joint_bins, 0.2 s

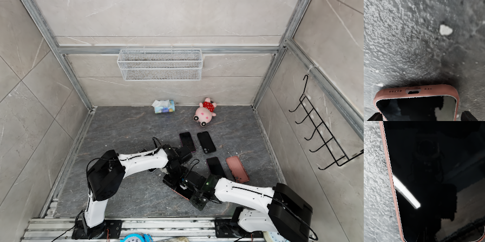R joints 57 72 33 -42 1 4, 116 -135 24, 10 13 -99, 79 -61 0, 0. L joints -56 117 85 -54 12 -109, 195 -44 32, -14 -17 -98, 79 -61 -1, 72. Camera -117 -57 888, 64 -1 -77, -1 -100 0

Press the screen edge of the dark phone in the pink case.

129 128 128 128 128 128 0 128 129 126 131 128 128 199
